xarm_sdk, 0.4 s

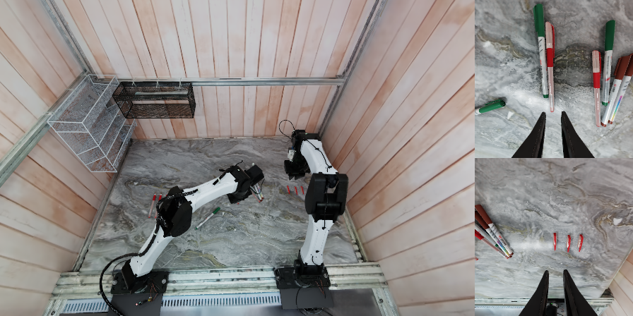R 383 -325 114, -1 0 -100, -2 -100 0, 22. L 326 -68 50, 26 7 -96, 42 -91 5, 23. Camera -122 -56 889, 63 -2 -78, -3 -100 0
right.set_servo_cartesian([383.0, -324.6, 113.6, -179.8, 0.7, -0.9])
right.set_gripper_position(195)
left.set_servo_cartesian([325.6, -67.5, 49.9, 177.2, -15.3, 25.4])
left.set_gripper_position(210)

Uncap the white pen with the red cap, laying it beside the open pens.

left.set_servo_cartesian([322.5, -69.2, 30.1, 179.1, -15.0, 23.7])
left.set_gripper_position(213)
